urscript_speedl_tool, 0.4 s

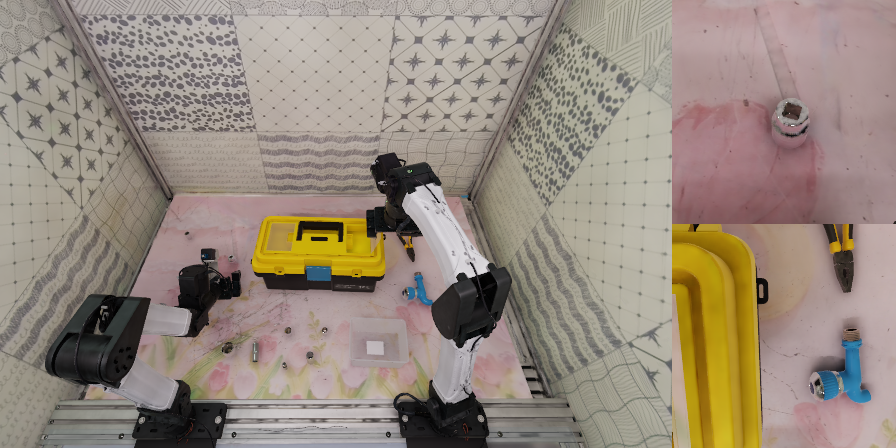R 151 638 512, 10 96 26, 99 -9 -4, 92. L -336 829 505, 1 53 85, 100 -3 1, 92. Camera 873, 0 76 65, 100 0 0

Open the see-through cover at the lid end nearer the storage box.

speedl(in_tool([0.000, 0.003, -0.001, 0.00, 0.00, 0.00]), a=5) # right
rq_move(1) # right
speedl(in_tool([0.000, 0.000, 0.000, 0.00, 0.00, 0.00]), a=5) # left
rq_move(0) # left
